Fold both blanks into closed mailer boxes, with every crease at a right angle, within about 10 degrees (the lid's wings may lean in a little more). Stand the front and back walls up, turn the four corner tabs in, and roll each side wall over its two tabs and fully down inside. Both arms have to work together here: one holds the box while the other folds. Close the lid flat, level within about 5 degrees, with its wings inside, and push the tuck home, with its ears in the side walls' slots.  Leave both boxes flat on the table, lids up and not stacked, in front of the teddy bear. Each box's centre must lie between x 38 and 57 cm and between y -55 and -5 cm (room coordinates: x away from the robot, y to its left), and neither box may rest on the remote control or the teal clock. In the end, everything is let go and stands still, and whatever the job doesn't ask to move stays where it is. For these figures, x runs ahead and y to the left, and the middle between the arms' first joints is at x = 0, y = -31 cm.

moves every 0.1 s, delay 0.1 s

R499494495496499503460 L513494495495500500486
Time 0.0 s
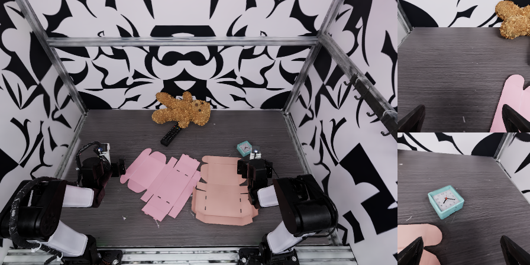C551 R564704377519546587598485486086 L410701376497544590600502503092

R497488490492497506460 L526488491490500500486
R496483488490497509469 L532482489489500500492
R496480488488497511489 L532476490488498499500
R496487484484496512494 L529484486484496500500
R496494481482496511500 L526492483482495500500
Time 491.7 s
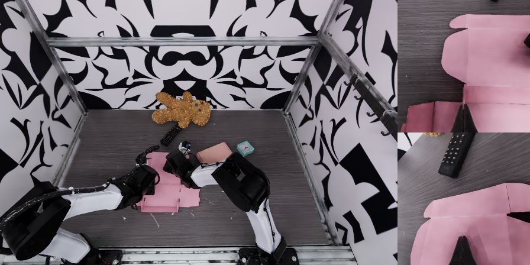C551 R471711378457564564582557497000 L447711354497578563600503502001

R506465487
R505460484
R505471484
R516477479498499499540
R528484475496499499540
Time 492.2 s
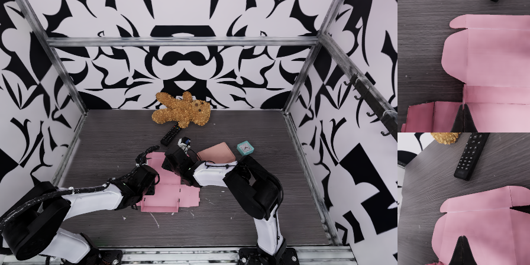C551 R472700374456563564581558499027 L447711354497578563600503502001

R538486469495498499540
R538484467494497501516
R537483468494496502508
R538486469494496502500
R539489468493496502500
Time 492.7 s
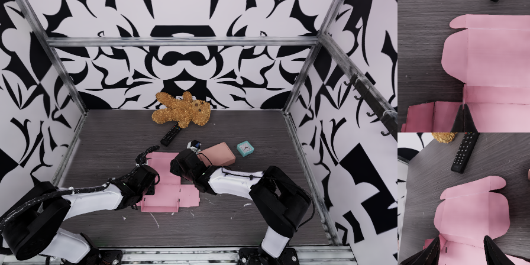C551 R483693363453564560580560499054 L447711354497578563600503502001

R539492466493495501500
R537494466493495501500
R531512468493495501500
R525529469493494500500
R521541471492494499500
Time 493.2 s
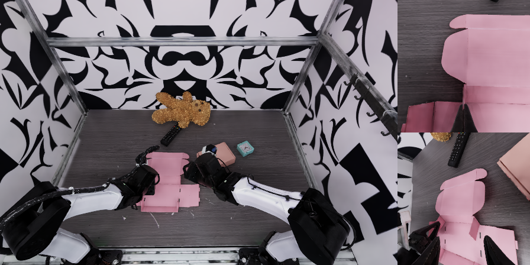C551 R496691352449566555578562498054 L447711354497578563600503502001

R514530480495495500500
R508517487499496503500
R505509491501496505500
R507511491501497504500
R507509492500497504500
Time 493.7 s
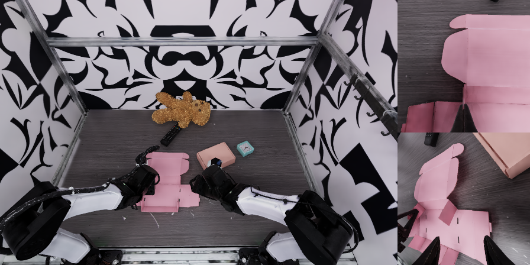C551 R501703346449571548579561495054 L447711354497578563600503502001

R505506493501497504500
R504504494501497503500
R504505494501497503500
R504505495501497502500
R505506494500498502500
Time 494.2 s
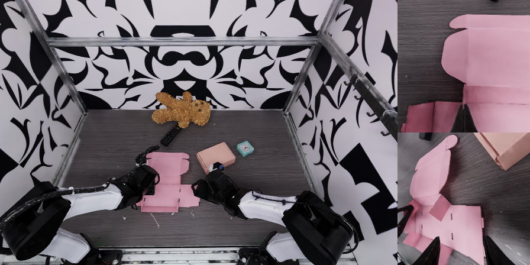C551 R502706344446570548578563496054 L447711354497578563600503502001

R505506494
R505505495
R504504496
R503502497
R504502497
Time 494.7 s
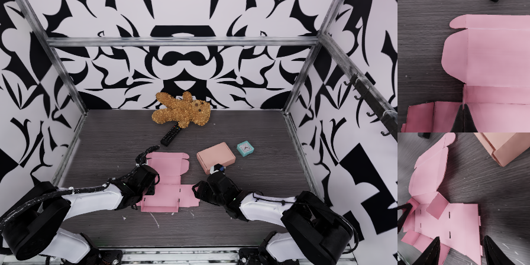C551 R502707343446569548577563497054 L447711354497578563600503502001

R504503497
R504503497
R504503497
R504503497
R504503497
R503503497
R502502497
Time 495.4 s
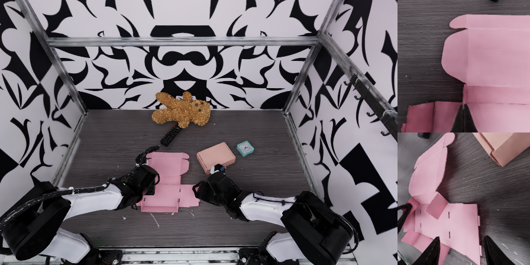C551 R503707343445569547577563496054 L447711354497578563600503502001

R503502497
R503502497
R503502497
R502501498
R502501498
R502501498
R502501498
R502501498
R502501498
R502500499
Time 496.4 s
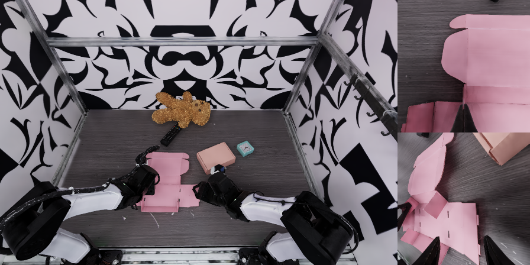C551 R503708342445570547577563496054 L447711354497578563600503502001

hold
R500498500
R500498500
R500498500
R500498500
R500498500
R499500500
R498503500
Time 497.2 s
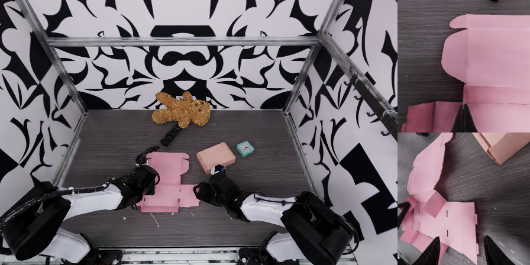C551 R503708342445569547577563497054 L447711354497578563600503502001

R498509500
R498515500
R498520500
R497520500
R496511501
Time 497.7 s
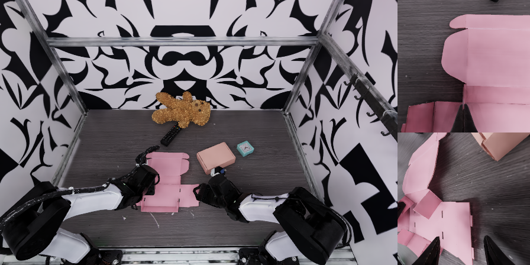C551 R503713342445570546578563497054 L447711354497578563600503502001

R496504501
R491500501
R486502501
R481503500
R478501502
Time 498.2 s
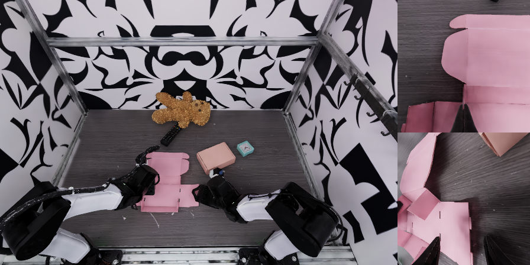C551 R501715342444569546577563498054 L447711354497578563600503502001

R483499504
R490499504
R494497504500502500496
R492493504
R490490504
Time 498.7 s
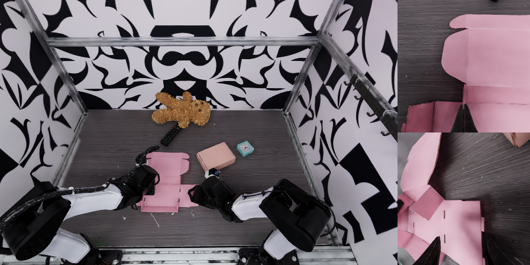C551 R497714342444569546577564498051 L447711354497578563600503502001

R490489503
R491492502500501496489
R492495501500501492489
R493499501499501489494
R495502500499501486500
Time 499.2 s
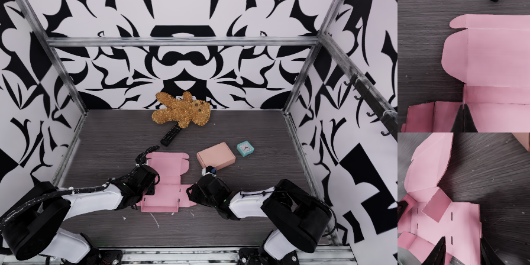C551 R494711343447571546580560499040 L447711354497578563600503502001

R501508500499502488469
R506513499499502490469
R509516498498501493484
R508515498499501495500
R506513498499500496500
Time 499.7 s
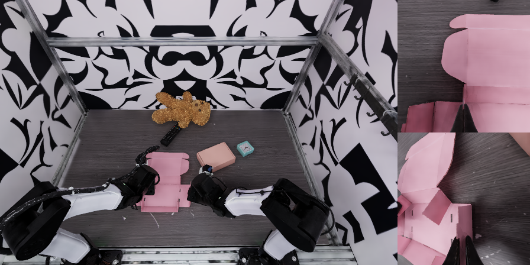C551 R494712343452574547583555499010 L447711354497578563600503502001

R506515497499500496506
R507514498499500497506
R506512499
R505510499
R503508500
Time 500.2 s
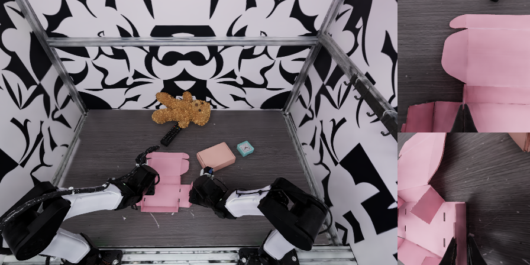C551 R496715343452575546584554499015 L447711354497578563600503502001

R502508499499501498485
R502508499498501498485
R503508499498501497500
R501506499 L502500500
R501506498 L503500500
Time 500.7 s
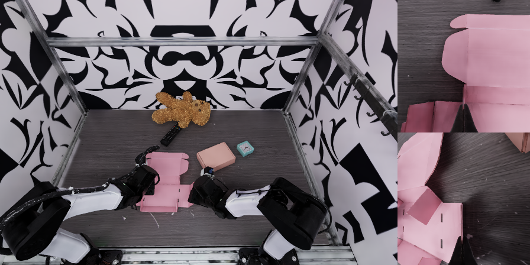C551 R496715343453575547584554499001 L447711354496578563600504502001

R501506499 L502500500
R501506499
R501506499
R501506499
R501506499
R501506499
R501506499
R501505499
R501505499
R501505499
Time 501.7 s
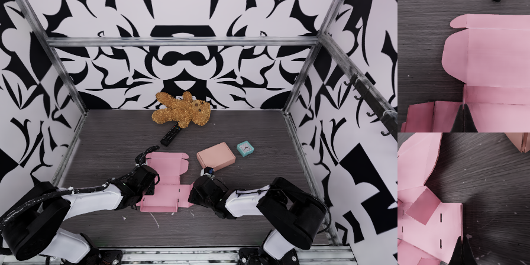C551 R496715343453575547585553499001 L447711354496578563600504502001

R500504499
R500504499
R500503499
R500503499
R500503499
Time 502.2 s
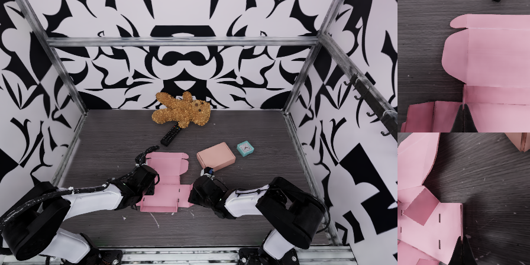C551 R496716343454575547585553499001 L447712354496578563600503502003

R500503499
R500503499
R500503499
R500503499
R500503499 L501500501500500500516
R500503499 L501500501500500500516
R500503499 L501499501500500500512
R501503498 L498497505503498500500
R502503498 L498495507504497500500
R502503498 L497494508505497501500
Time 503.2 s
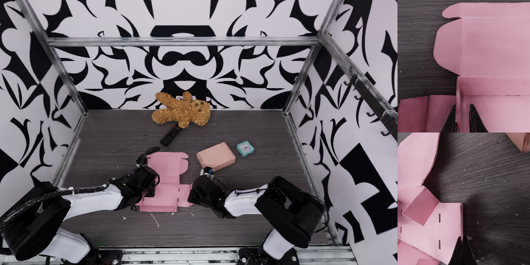C551 R496716343454575547585553499001 L448713351499581559600502499016

R502503498 L498493509498497501500
R502503498 L497493510490497501500
R502502498 L498492511484496501500
R502503498 L498490513482496501500
R502503498 L496493508479497502500
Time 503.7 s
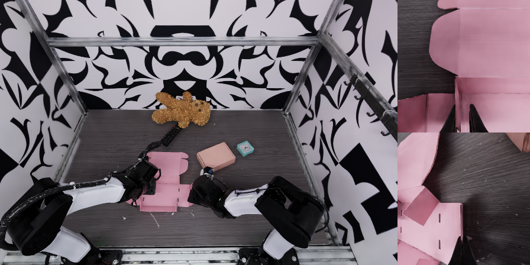C551 R496716343454575547585553499001 L449712353499590544600502499016

R502503498 L494497503477498503500
R503503498 L493498501477498503500
R503503498 L493497500477498503500
R503502498 L493497500476498503500
R502502498 L492496501476499503500
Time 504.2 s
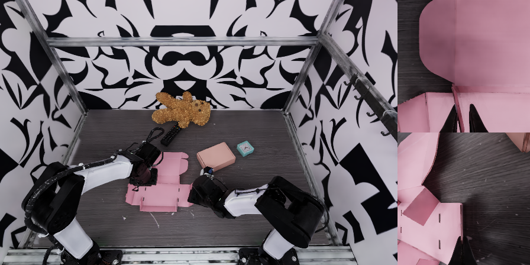C551 R496716343454575547585553499001 L450712354498599517600502499016

R502502498 L492496500483499503500
R502502498 L491496498491499503500
R503503498 L492496498496499504500
R503503499 L493496503499498503500
R503502499 L494496507502498503485
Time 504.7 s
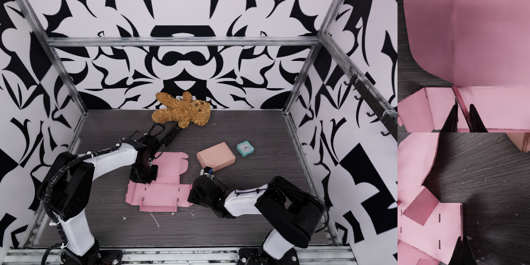C551 R496716343454575547585553498001 L449712352498600501600502498016

R502502498 L494496510503498503485
R502502498 L495496511503498503495
R502502498 L500497511504499501500
R503503499 L500497512504499501500
R502502498 L500497512504499501500
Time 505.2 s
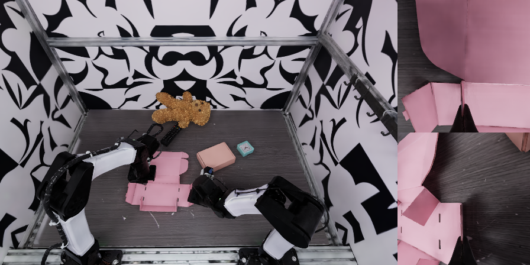C551 R496716343454575547585553498001 L447712351496600499600504500001

R502502498 L501497512504500501500
R502502498 L500497512504500501500
R503503499 L501497512504500501500
R503503499 L501497512504500501500
R502502498 L500497510511500501500
R502502498 L500497508518500501500
R502503498 L499497505524500501500
R503502498 L501497506527499501500
R502502498 L500497506527498501500
R502502498 L500497506527498501500
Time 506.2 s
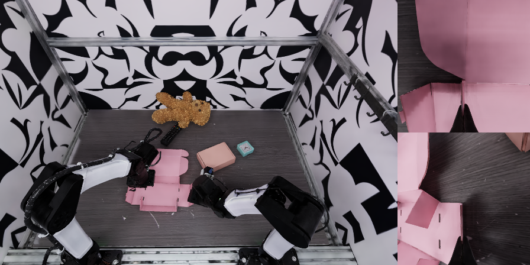C551 R496716343454576547585553498001 L447713350497597525600503499001

R502502498 L500497506527498500500
R503502499 L500496506527498500500
R503502499 L501496506527497500500
R502502498 L501496506527497500500
R502502498 L500496506527497499500
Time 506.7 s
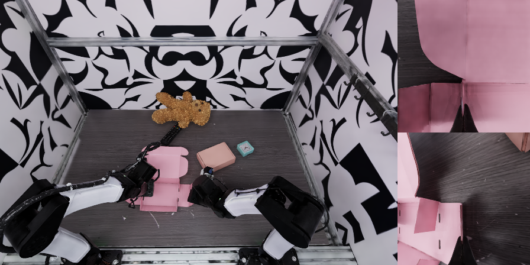C551 R496716343454576547585553498001 L447714348497585552600503500001

R502502498 L500496505526497499500
R503502498 L500495506520497499500
R502502498 L500493507513497499500
R502502498 L500492508508497500500
R502502498 L501492507506498500500
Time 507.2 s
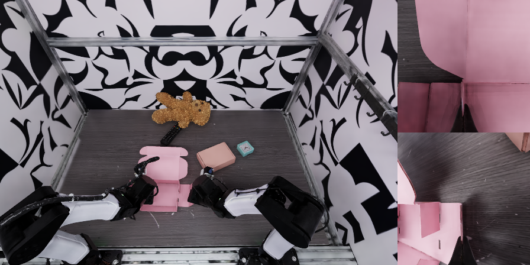C551 R496716343454576547585553498001 L447715347498577564600503500001

R502502498 L501492508506498500500
R503502499 L501492507506498500500
R502502499 L501492507506498500500
R502502499 L501492507506498500500
R502502498 L501492508505498500500
R502502498 L501492508505498499500
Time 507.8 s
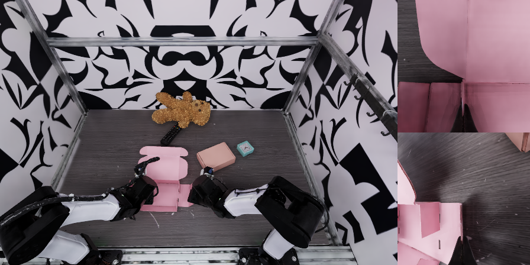C551 R496716343454576547585553498001 L447715347497576565600503500001

R502502498 L501492507505498499500
R502502498 L501492507505498499500
R502502499 L501492507505498499500
R502502499 L501492507505498499500
R502502499 L501492507505498499500
R502502498 L501493507505498499500
R502502498 L501493507505498499500
R502502498 L501493507504498499500
R502502499 L501493507504498499500
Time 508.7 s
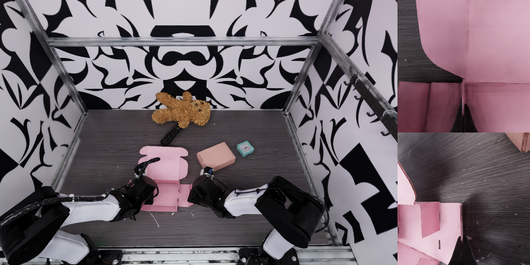C551 R496716343454576547585553498001 L447715347497575566600504500001

R502502499 L501493507504498499500
R502502499 L501493507504498499500
R502502498 L501493507504498499500
R502502498 L501494507503498499500
R502502498 L501494507503498499500
R502502499 L501494507503498499500
R502502498 L501494507503498499500
R502502498 L501494507503498499500
R502502498 L501494507503499499530
R502502499 L501494506503499499530
R502502499 L500495505503499499520
R502502499 L499497503
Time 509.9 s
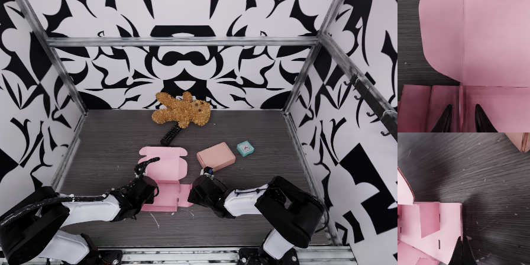C551 R496716343454576547585553498001 L447714348498574568600502501030

R502502498 L498498502
R502502498 L497499501
R502502498 L497500500
R502502498 L497500500
R502502498 L496482497
R502502498 L495464494
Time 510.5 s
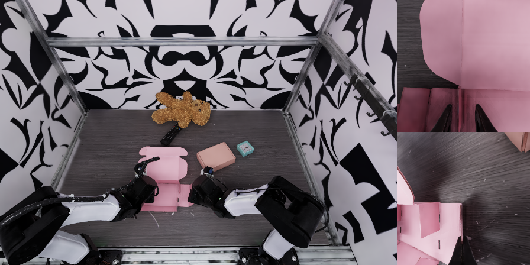C551 R496716343454576547585553498001 L448712349498573569600502501030

R502502498 L494449489
R502502499 L493445486
R502502498 L488470484495498504500
R502502498 L485494485493498507500
R501502498 L482498471490495504471
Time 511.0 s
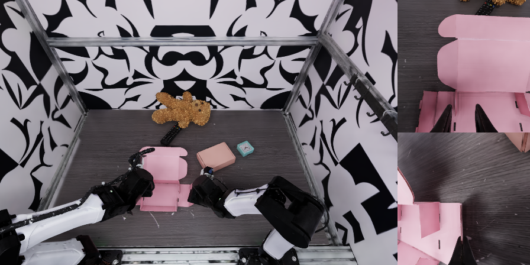C551 R496716343454576547585553498001 L449694347501570572600499500030

R502502498 L484487458489494499471
R502502499 L490483450489492494488
R502502499 L493488450490489493500
R502502498 L490503459489489497500
R501502498 L490515460489488499500
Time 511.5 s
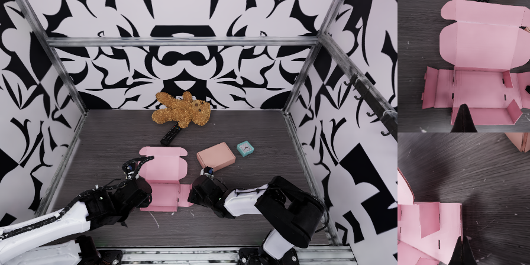C551 R496716343454576547585553498001 L451689331506576565600491501000

R501502498 L493516461490487497500
R502502498 L497514462492488496500
R502502499 L501521466492487496500
R502502499 L501525473492487497500
R501502498 L501526478493487497500
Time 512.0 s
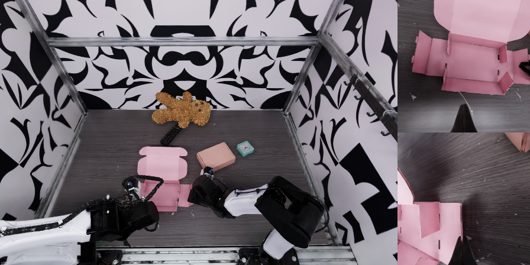C551 R496716343454576547585553498001 L457696317508581558598483510000

R501502498 L499525485494488498500
R501502498 L499524490495490498500
R502502499 L499522494495492499500
R502502499 L498520494495494500500
R502502498 L497518494495495500500
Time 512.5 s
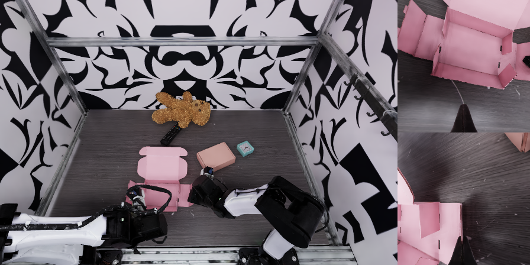C551 R496716343454576547585553498001 L460701315508582557596478518000

R501502498 L496517493495496501500
R501502498 L495517493494497502500
R502502498 L495517493494497502500
R502502498 L494517492494498503500
R502502498 L492516492495498503500
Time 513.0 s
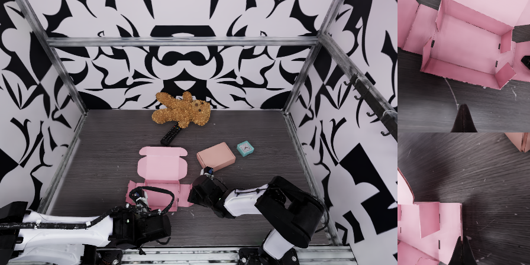C551 R496716343454576547585553498001 L463704315510582556595475521000

R502502498 L490514493495498504500
R501502498 L488512494495498504500
R502502498 L487511494495498505500
R502502499 L487511494495499506500
R502502499 L486511494496499506500
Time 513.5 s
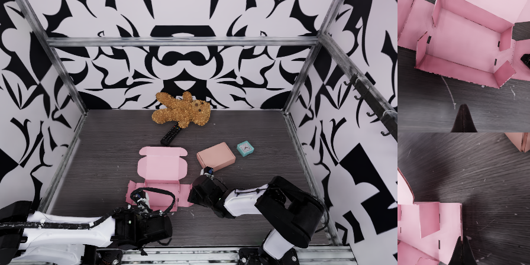C551 R496716343454576547585553498001 L464705314510583555594474521000

R502502498 L486510494496499506500
R501502498 L486510495496499506500
R501502498 L486510495496499506500
R502502498 L486510495496499506500
R502502499 L486510495496498506500
R502502499 L486510495496498506500
R502502499 L486509495496499506500
R501502498 L487508495496499505500
R501502498 L487508495496499505500
R501502498 L487507496496499505500
R502502499 L487507496497499505500
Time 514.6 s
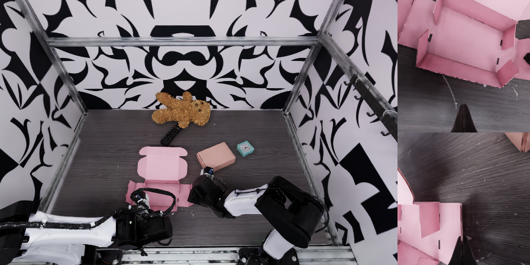C551 R496716343454576547585553498001 L464706314510583555594474522000

R502502499 L488507496497499505500
R501502498 L488507496497499505500
R501502498 L488506496497499505500
R501502498 L488506496497499505500
R502502499 L488506496497499505500
R502502499 L488506496497499505500
R502502499 L488506496497499505500
R501502498 L489506497497499504500
R501502498 L492504498498499503500
R501502498 L496503499
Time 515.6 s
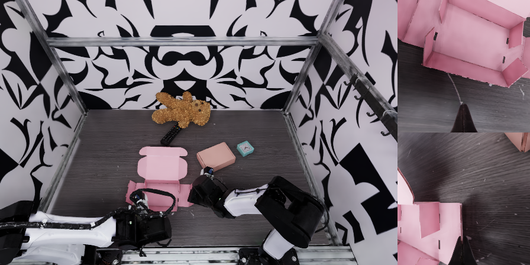C551 R496716343454576547585553498001 L462707313507585553595478523000

R501502499 L498501499
R502502499
R502502499
R501502498 L498507503
R501502498 L497513507
R501502499 L497519510
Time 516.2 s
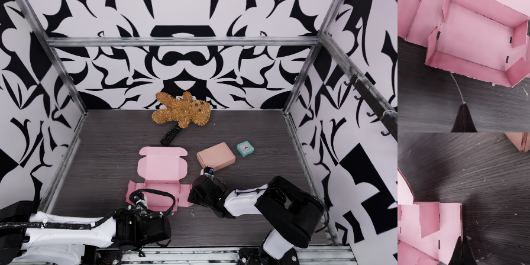C551 R496716343454576547585553498001 L460709313505585552595479524000

R502502499 L500519512500502499500
R502502499 L504518512501503498500
R501502498 L506517512501504497500
R501502498 L508511509501504497500
R501502499 L509504506501504497500
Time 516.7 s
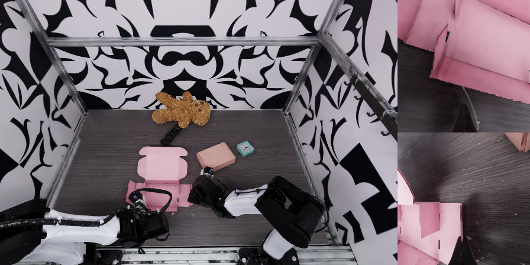C551 R496716343454576547585553498001 L457717317504586551595481525000

R502502499 L511499509501503497500
R502502499 L508498513501502498500
R501502499 L506498516
R501502499 L508497517501503499500
R501502499 L509494516501503498500
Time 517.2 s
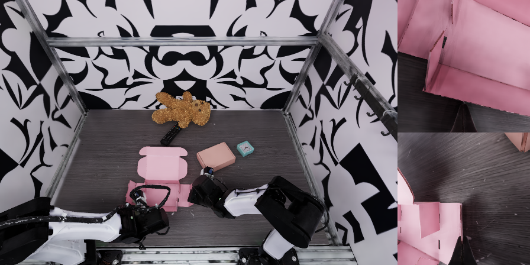C551 R496716343454576547585553498001 L457718320504586551595481525000

R501502499 L511491516501504498500
R501502499 L512487516502504497500
R501502499 L514485517502503497500
R501502499 L513485516503503497500
R501502499 L513486515503503497500
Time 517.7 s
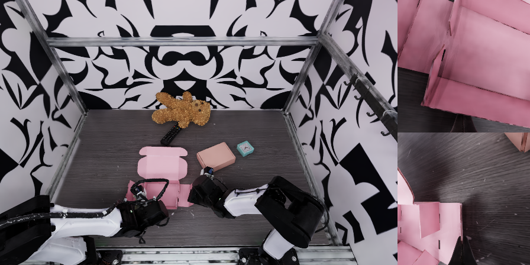C551 R496716343454576547585553498001 L457717324504586550595482525000

R501502499 L511488513502503497500
R501502499 L511488513502502497500
R501501499 L511488514502502497500
R501501498 L511487514502502497500
R501501499 L510489511502502497500
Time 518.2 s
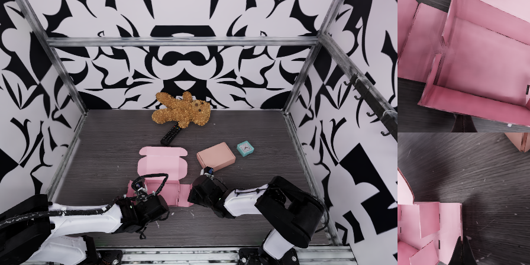C551 R496716343454576547585553498001 L457715327504586550595482524000

R501502499 L510490509502502498500
R502501499 L510491507503502498500
R501501499 L510491507503502498500
R501502499 L509492507503502498500
R501501498 L509492507502502498500
R501501499 L509492507502502498500
R501501499 L509492507503501497500
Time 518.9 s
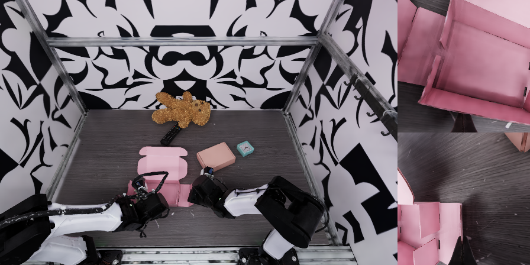C551 R496716343454576547585553498001 L457715327504587550595482524000

R502502499 L509492507502501497500
R501501499 L509492507502501497500
R501501498 L509492507502501497500
R501502498 L509492507503501497500
R501501499 L509492507503501497500
R502501499 L509492507502501497500
R501501499 L509492507503501498500
R501502499 L509492507503501497500
R501502498 L508493506503501498500
R501501499 L508493506502501498500
R501501499 L508493506502501498500
R502501499 L508493506502501498500
R502502499 L507494506502501498500
R501501499 L506494505502501498500
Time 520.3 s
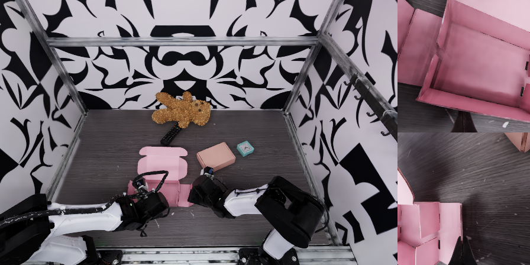C551 R496716343454576547585553498001 L458714328505586550595481523000

R501501499 L506495505
R501501499 L505495504
R501501499 L505496504
R501501498 L505496504
R501501498 L505495504
R501501499 L505496504
R502502499 L505495504
R502501499 L505495505
R502501499 L505495505
R501502499 L505495505
R501501499 L505496506
R501501499 L505496505
R501501499 L505496505
